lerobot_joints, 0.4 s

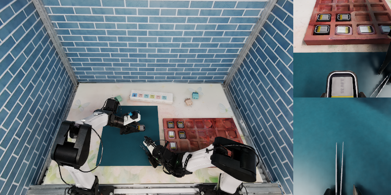R joints 66 100 33 24 16 14, 201 32 18, 54 53 -65, 70 -71 0, 25. L joints -12 99 57 -26 57 65, 305 96 105, 0 -86 -51, -100 -1 1, 36. Camera -121 65 881, 64 -2 -77, -1 -100 2
{"right_j1.pos": 66.4, "right_j2.pos": 99.8, "right_j3.pos": 33.1, "right_j4.pos": 24.4, "right_j5.pos": 16.3, "right_j6.pos": 14.2, "right_grip.pos": 27, "left_j1.pos": -11.8, "left_j2.pos": 99.4, "left_j3.pos": 56.7, "left_j4.pos": -26.4, "left_j5.pos": 57.3, "left_j6.pos": 65.5, "left_grip.pos": 39}

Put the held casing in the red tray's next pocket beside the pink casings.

{"right_j1.pos": 65.9, "right_j2.pos": 91.7, "right_j3.pos": 35.9, "right_j4.pos": 13.3, "right_j5.pos": 15.6, "right_j6.pos": 13.7, "right_grip.pos": 27, "left_j1.pos": -11.8, "left_j2.pos": 99.4, "left_j3.pos": 56.8, "left_j4.pos": -26.4, "left_j5.pos": 57.3, "left_j6.pos": 65.5, "left_grip.pos": 31}
